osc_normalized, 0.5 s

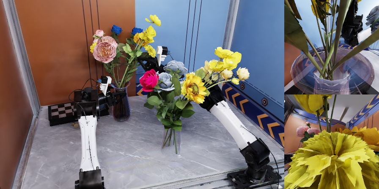R 510 30 345, 3 85 53, 97 -16 20, 2. L 546 120 160, 23 -96 14, -97 -23 2, 69. Camera -512 271 721, 85 -21 -48, -24 -97 0

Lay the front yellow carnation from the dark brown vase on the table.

[-0.013, -0.287, 0.341, 0.142, 0.038, -0.054, 1.00, 0.007, 0.000, 0.000, 0.000, 0.000, 0.000, -0.16]
